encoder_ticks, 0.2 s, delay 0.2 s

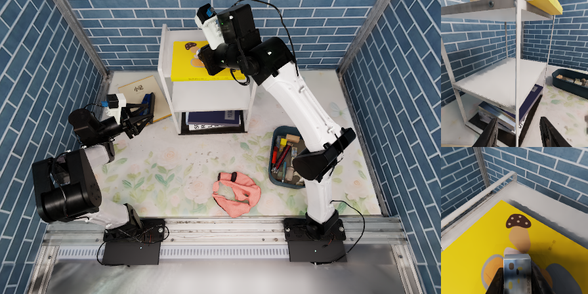R joints 41 119 144 -56 0 -1, 424 51 389, 65 56 -52, 65 -76 0, 25. L joints 20 88 33 56 79 -2, 345 253 227, 50 -86 0, -86 -50 2, 45. Camera -110 9 845, 46 0 -89, -1 -100 0
2512,3401,3681,1415,2045,2040,25,2277,3047,2427,2685,2952,2022,45

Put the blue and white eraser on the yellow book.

2511,3387,3650,1440,2047,2039,42,2277,3047,2427,2685,2952,2022,46
